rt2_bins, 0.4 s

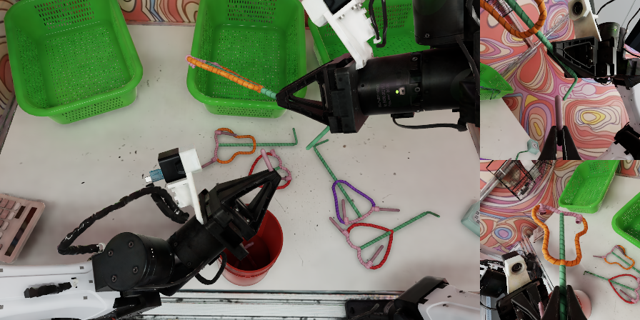R 235 -57 363, 26 81 -52, 71 -53 -47, 7. L 157 -36 295, 56 -74 37, -68 -16 72, 4. Camera -16 15 690, 45 -3 -89, -1 -100 3

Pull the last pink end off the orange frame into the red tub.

0 168 128 113 97 110 142 243 123 121 117 160 128 131 254
